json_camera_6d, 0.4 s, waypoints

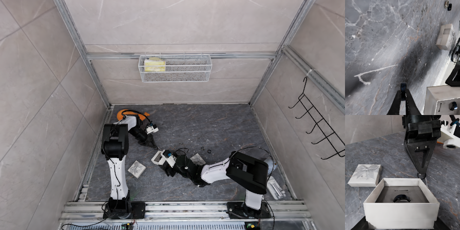R -47 258 853, -74 -11 66, 56 -64 53, 68. L -114 197 947, 67 65 35, 59 -18 -79, 8. Camera 901, 0 -64 -76
{"right": {"position": [-0.047, 0.258, 0.853], "rotation": [-0.360, -0.763, -0.537, 0.565, -0.636, 0.526], "gripper": 0.068}, "left": {"position": [-0.114, 0.197, 0.947], "rotation": [0.446, -0.737, 0.507, 0.591, -0.183, -0.785], "gripper": 0.008}}

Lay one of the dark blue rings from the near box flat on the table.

{"right": {"position": [-0.047, 0.258, 0.853], "rotation": [-0.360, -0.763, -0.537, 0.565, -0.636, 0.526], "gripper": 0.066}, "left": {"position": [-0.106, 0.209, 0.974], "rotation": [0.427, -0.765, 0.482, 0.562, -0.194, -0.804], "gripper": 0.004}}
